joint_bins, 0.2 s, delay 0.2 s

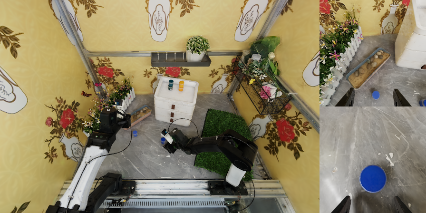R joints 51 102 44 8 0 1, 262 18 24, 40 51 -76, 78 -63 -1, 61. L joints -9 53 52 -29 0 0, 316 259 280, 87 -13 -48, -14 -99 0, 52. Camera -129 59 875, 65 1 -76, 0 -100 -1

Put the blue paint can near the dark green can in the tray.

128 132 130 131 129 127 169 128 128 128 128 128 128 142
